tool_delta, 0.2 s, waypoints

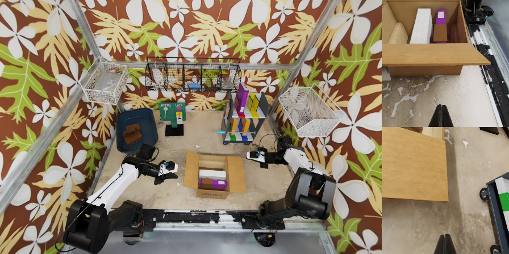R 322 767 405, -67 66 33, 9 -36 93, 0. L -71 741 290, 84 53 -7, -7 -1 -100, 0. Camera 880, 1 77 63, 100 -1 0

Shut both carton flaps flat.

R498459506517500516500 L500500499500500500500
